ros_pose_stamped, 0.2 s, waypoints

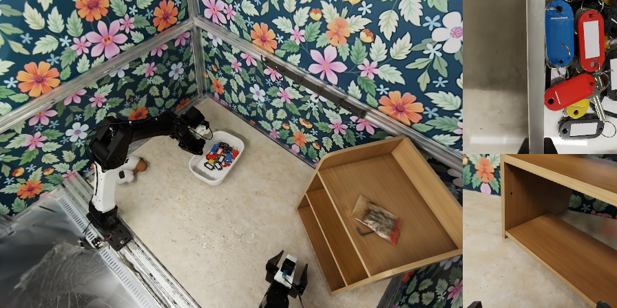R 334 -275 114, 97 15 -19, 18 -98 12, 79. L 447 278 52, 26 -16 -95, 18 -96 22, 6. Camera 60 -259 1010, 41 37 -83, 67 -74 0
right_pose: {position: {x: 0.3344, y: -0.2748, z: 0.1141}, orientation: {x: -0.765, y: -0.105, z: -0.636, w: 0.012}}
right_gripper: {position: 0.0793}
left_pose: {position: {x: 0.4470, y: 0.2775, z: 0.0521}, orientation: {x: 0.982, y: 0.103, z: 0.124, w: 0.097}}
left_gripper: {position: 0.0058}

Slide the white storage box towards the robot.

right_pose: {position: {x: 0.3241, y: -0.2277, z: 0.1232}, orientation: {x: -0.716, y: -0.283, z: -0.638, w: -0.013}}
right_gripper: {position: 0.0749}
left_pose: {position: {x: 0.4083, y: 0.2565, z: 0.0531}, orientation: {x: 0.988, y: -0.021, z: 0.104, w: 0.115}}
left_gripper: {position: 0.0000}
